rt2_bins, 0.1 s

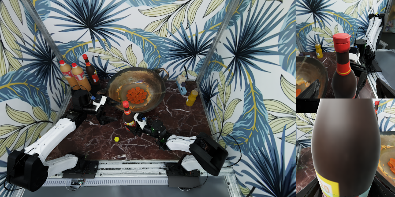R 220 18 190, 42 90 -8, 90 -43 -2, 67. L 219 83 306, -3 -100 -5, -100 3 3, 91. Camera -128 -67 902, 59 -2 -81, 2 -100 4

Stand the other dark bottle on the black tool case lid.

0 128 128 128 128 128 128 184 128 130 123 128 130 128 2
